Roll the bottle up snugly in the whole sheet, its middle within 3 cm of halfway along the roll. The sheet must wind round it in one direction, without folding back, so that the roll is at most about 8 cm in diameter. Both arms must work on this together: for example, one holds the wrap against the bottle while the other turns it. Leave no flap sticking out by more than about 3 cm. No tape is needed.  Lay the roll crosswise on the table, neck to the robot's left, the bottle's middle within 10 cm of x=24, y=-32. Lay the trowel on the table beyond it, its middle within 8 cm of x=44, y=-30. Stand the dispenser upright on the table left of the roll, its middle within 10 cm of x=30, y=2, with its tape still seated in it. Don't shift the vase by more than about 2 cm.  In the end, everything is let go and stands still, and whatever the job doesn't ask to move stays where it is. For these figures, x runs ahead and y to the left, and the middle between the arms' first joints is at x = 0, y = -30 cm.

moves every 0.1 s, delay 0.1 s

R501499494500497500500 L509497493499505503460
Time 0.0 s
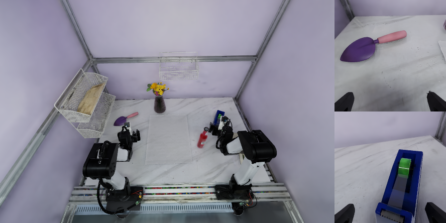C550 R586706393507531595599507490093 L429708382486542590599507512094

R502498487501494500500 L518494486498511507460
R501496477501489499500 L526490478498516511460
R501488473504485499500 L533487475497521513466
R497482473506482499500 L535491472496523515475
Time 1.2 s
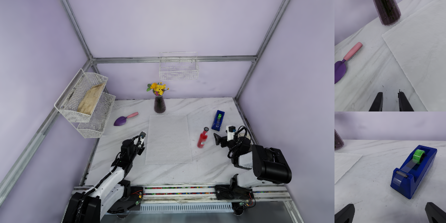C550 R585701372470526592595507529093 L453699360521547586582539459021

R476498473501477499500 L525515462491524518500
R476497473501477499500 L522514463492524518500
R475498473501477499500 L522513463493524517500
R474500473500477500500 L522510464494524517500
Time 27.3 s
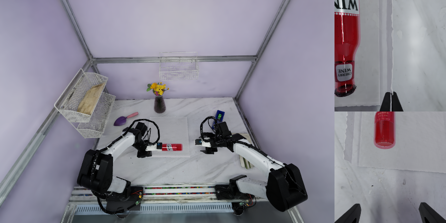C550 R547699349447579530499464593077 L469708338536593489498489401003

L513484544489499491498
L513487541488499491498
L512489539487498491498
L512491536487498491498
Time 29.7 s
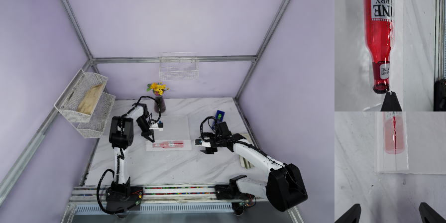C550 R547699349447579530499464593077 L472706358542575450501444417001

L502507513508500499500
L502507513508501499500
L501507512507501499500
L501507512507501500500
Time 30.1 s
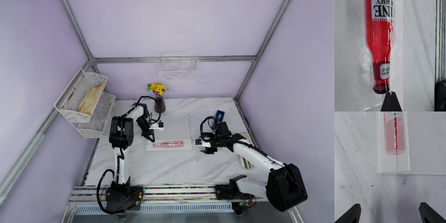C550 R547699349447579530499464593077 L472706359543575450501444417001

L501506511507501500500
L501506511507501500500
L500507511507501500500
L500506510507501500500
L500506510507501500500
L500506510507501500500
L500506510507502500500
L500506510507502500500
L500506510507502500500
L500506510507502500500
L499506510507502500500
L499506509506502500500
L499506509506502500500
L499503508506502501500
L499499508506502501500
L499498507506502501500
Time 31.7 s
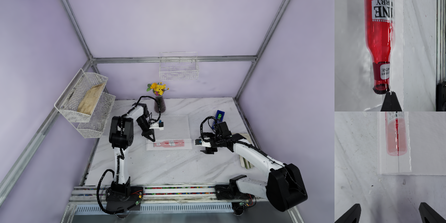C550 R547699349447579530499464593077 L473706359544575452501445416001

L499497509506502501500
L498497509505502501500
L498498509504502501500
L498500506
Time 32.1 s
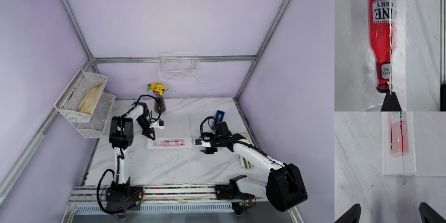C550 R547699349447579530499464593077 L473706363545578456501450413001

L497502501
L497503496497502501500
L497503494497502502500
L497503493496502502500
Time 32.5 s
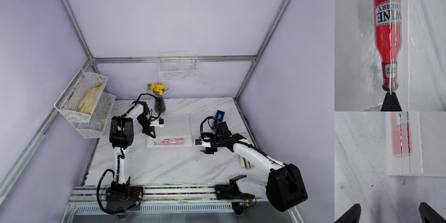C550 R547699349447579530499464593077 L474706366545579459501453412001

L497503493496502502500
L496503492496502502500
L496503492496502502500
L496503492497502502500
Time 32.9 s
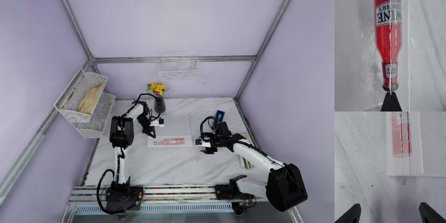C550 R547699349447579530499464593077 L474706366545579458501453412001

L496503493497502502500
L496503494498502502500
L496503495499502502500
L496503496
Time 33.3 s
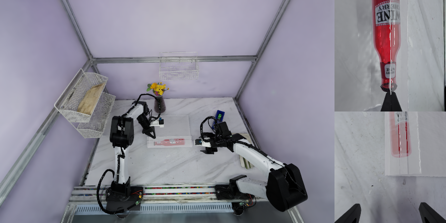C550 R547699349447579530499464593077 L474706365546578456500451413001

L497502498
L497502499
L497502499
L496502500
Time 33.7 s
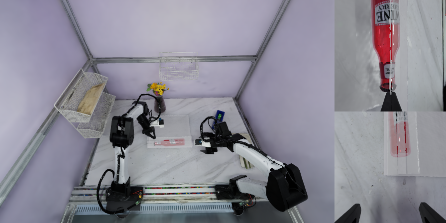C550 R547699349447579530499464593077 L474706364546577456500450413001

L497502500
L497502500
L497502500
L497502501
L497502501
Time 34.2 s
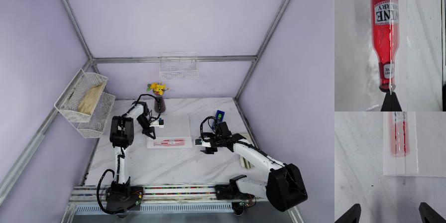C550 R547699349447579530499464593077 L474706364546577455500449414001

L497502502
L497502502
L497502502
L498502502
L498499503506500502500
L499496504510500502500
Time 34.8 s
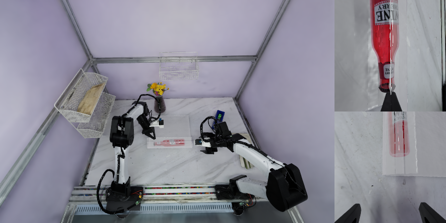C550 R547699349447579530499464593077 L474706363545577454500449414001

L498491503510500502500
L498487507511500503500
L498486512510500502500
L498486514508499502500
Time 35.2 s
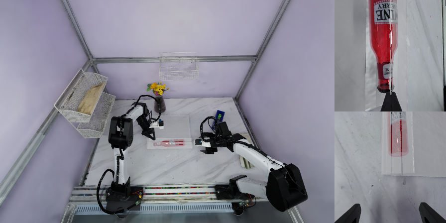C550 R547699349447579530499464593077 L474706362545578457499452412001

L498489514506499502500
L498490516506499502500
L499494510502499502500
L500497506
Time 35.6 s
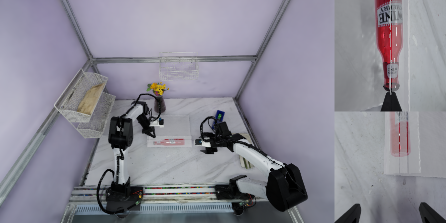C550 R547699349447579530499464593077 L474705367544581462498459409001

L499499504498498501500
L499501501498498501500
L499504499498498502500
L500504499498498502500
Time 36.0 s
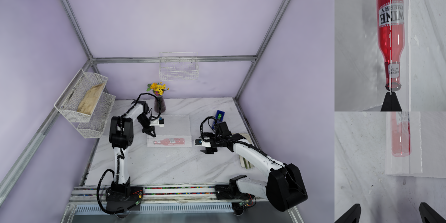C550 R547699349447579530499464593077 L474706368544581462498459409001

L499504499498498502500
L499504499498497502500
L499504499498497502500
L499503499498498502500
L498503499498498502500
L498504500498498502500
L498503500498498502500
L499503499498498502500
L499503499498498502500
L499504500498498502500
L499503500498498502500
L499503500498498502500
L499503500498498502500
R496502499492500500516 L499503499498498502500
R491504499484500500516 L499503500498498502500
R487504502479500500509 L499503499498498502500
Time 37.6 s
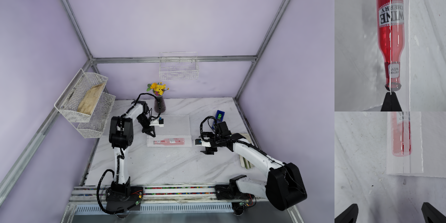C550 R547699350448581528499466594088 L473706367545581462498458409001

R484502501477500501500 L499503499498498502500
R483501500476500502500 L499503499498498502500
R482501498476500502500 L499503499498498502500
R481501496475500501500 L499503500498498502500
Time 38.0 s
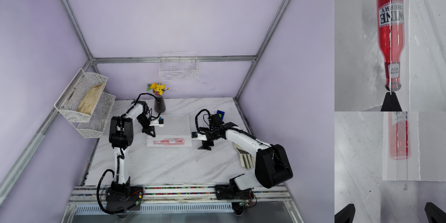C550 R543700356449585513499484599092 L473706367545581462498458409001

R481501495474500501500 L499503499498498502500
R482500495474500501500 L499503499498498502500
R483500494473500501500 L499503499498498502500
R483499493473500500500 L499503499498498502500
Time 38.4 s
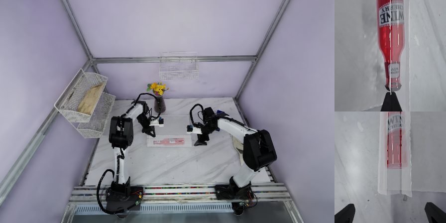C550 R537701361448586497499503600092 L473706367545581462498458409001

R482498493473500500500 L499503499498498502500
R480500495474501500500 L499503499498498502500
R479502496475501501500 L499503499498498502500
R475511495479502501500 L499503499498498502500
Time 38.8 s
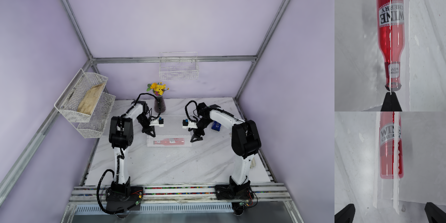C550 R532701366448584482499521598092 L473706368545581462498458409001

R472518495483502501500 L499503499498498502500
R472524488488502501500 L499503499498498502500
R473526485492501502500 L499503499498498502500
R478524482494501501500 L499500500498498502500
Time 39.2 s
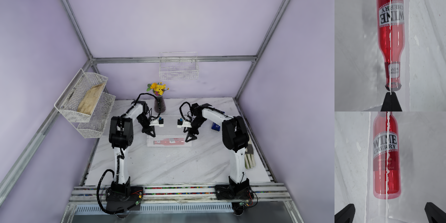C550 R524707367448581473499531595092 L473706368545581462498458409001

R483524480493501501500 L499497500498498502500
R488518484493501500500 L499497500498498502500
R494512484493501500500 L499496500498498502500
R498507482493501500500 L499494500498498502500
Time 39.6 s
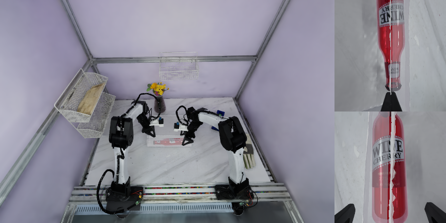C550 R520713364448580472498532595092 L473706368545581462498458409001

R499505479493501500500 L499494501
R499502478494500500500 L499494501
R497498480495500500500 L500494501
R498498478494500500500 L499494501
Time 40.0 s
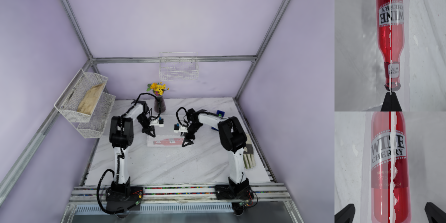C550 R520715363448580472499533594092 L473706367544580461498457410001

R498498478494500500500 L500494503
R498498477494499500500 L500494504
R498498477493499500500 L500495504
R497498477493499499500 L500496503
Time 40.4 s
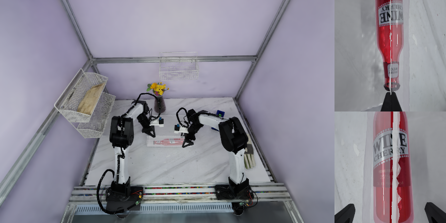C550 R520715362447580473500532595092 L473706367544580460498456410001

R497498477493499499500 L500498503
R497498477493499499500 L500501504
R498498478493499499500 L500502504
R498498478493499499500 L500504504
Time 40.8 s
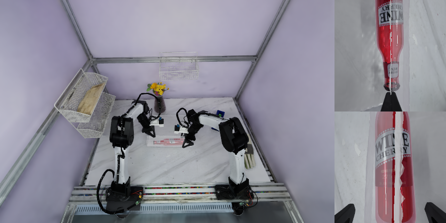C550 R520714361447580473500532595092 L473706367544580460498456410001

R497498479493499499500 L500504503
R497498479493499499500 L500504503
R498499481493499499500 L501504503
R498500484494499500500 L501504503
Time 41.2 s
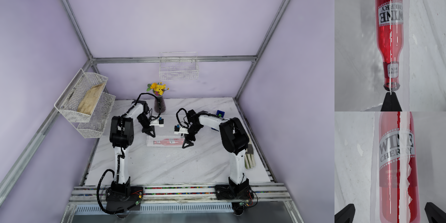C550 R520714360448580472500533594093 L473706367543580460498456410001

R499501487494499500500 L501503503
R499501490495500500500 L501503503500497501500
R499502491495500500500 L501503503500497501500
R499502492496500500500 L501503503500497500500
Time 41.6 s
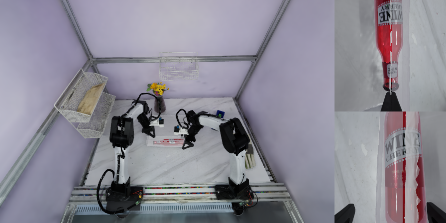C550 R520714358448580470499534594093 L473706367543580459497456410001

R499502493496500501500 L501503504501497500500
R499502493496500501500 L501503504
R499502494497499501500 L502503505
R499502495 L502503505502497500500
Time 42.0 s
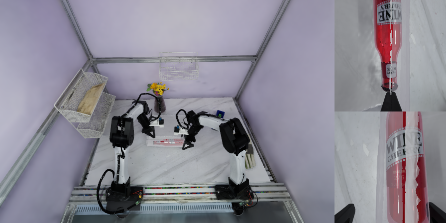C550 R520713357448580469500536593093 L473706366543580458497455411001

R499502496 L502503506502497500500
R499502496 L502503506502497500500
R499502496 L502502506502498500500
R499502497 L502502506502498500500
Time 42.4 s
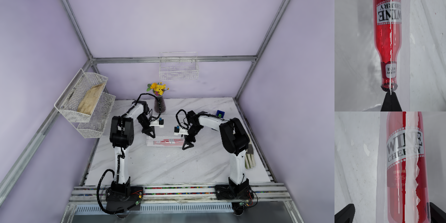C550 R520713357448580469500536593093 L473706366543580458497455411001

R499502497 L502502506502498500500
R499502497 L501502506502497500500
R499502497 L501502507502497500500
R499502497 L502502507502498500500
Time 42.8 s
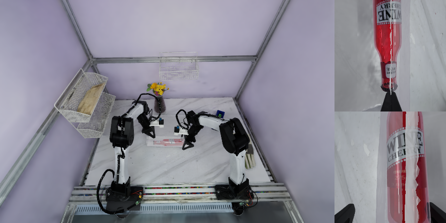C550 R520714357448580469500536593093 L473706366543580458497454411001

R499502497 L502502506502498500500
R499501497 L502502507502498500500
R499501497 L502502507502497500500
R499501497 L502502507502497500500
R499501497 L501497506504498500500
R499501497 L500492505507499500500
R499501497 L500489507508499500500
R499502498 L500486510509499500500
R500502498 L500486514508499500500
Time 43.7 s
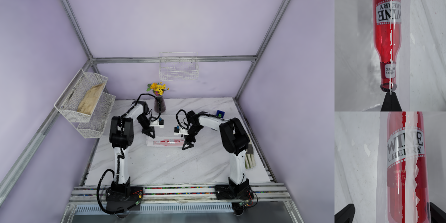C550 R520713357448579469499536593093 L473706365543580458498455411001

R500502498 L501486516508499500500
R500502498 L501488519508499500500
R500502498 L501490521508498500500
R500502498 L501494520507498499500
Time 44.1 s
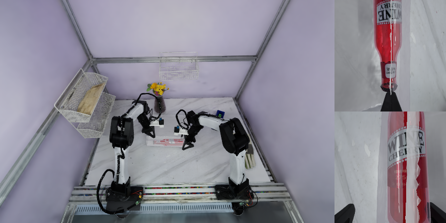C550 R520713357448579469499536593093 L473705366542581459497456410001

R500502498 L502497520506497498500
R500502498 L502497519506497498500
R500502498 L502500519506497498500
R500502498 L502502519506497499500
